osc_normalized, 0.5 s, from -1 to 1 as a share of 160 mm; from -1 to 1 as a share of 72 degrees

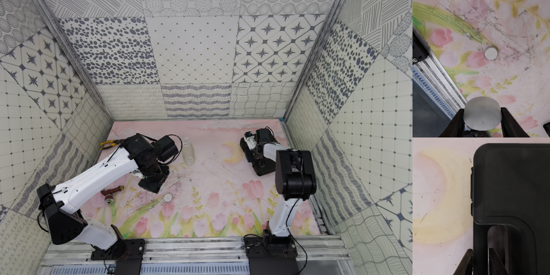R 430 -289 38, 46 14 -88, 32 -95 1, 17. L 180 129 213, 0 1 -100, 92 -40 -1, 39. Camera -129 -58 879, 63 0 -77, -1 -100 -1

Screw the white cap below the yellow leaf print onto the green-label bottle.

[0.000, 0.000, 0.000, 0.000, 0.000, 0.000, 0.74, 0.003, 0.001, 0.000, -0.001, -0.002, 0.000, 0.21]
